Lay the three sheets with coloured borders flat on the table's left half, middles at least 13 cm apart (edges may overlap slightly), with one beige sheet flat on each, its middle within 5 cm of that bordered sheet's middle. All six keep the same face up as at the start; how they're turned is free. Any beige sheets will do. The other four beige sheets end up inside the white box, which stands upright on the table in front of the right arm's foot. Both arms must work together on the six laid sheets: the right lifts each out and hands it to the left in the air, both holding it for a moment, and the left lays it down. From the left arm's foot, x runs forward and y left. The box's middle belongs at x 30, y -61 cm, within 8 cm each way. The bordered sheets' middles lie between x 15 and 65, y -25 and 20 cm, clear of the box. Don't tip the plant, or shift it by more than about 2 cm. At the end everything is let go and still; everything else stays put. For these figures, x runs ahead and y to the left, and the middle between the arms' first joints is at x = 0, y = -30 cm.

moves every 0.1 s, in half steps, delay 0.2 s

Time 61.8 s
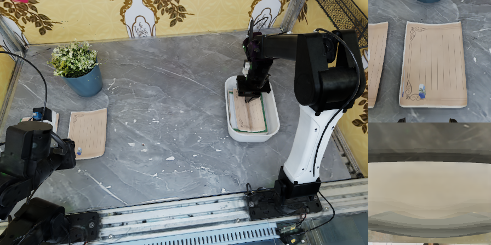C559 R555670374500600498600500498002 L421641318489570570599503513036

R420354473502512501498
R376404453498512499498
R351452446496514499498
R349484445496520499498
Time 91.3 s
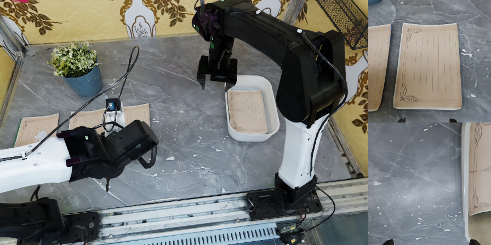C559 R522641364501600496599499484064 L460641325488570570599504512036

done
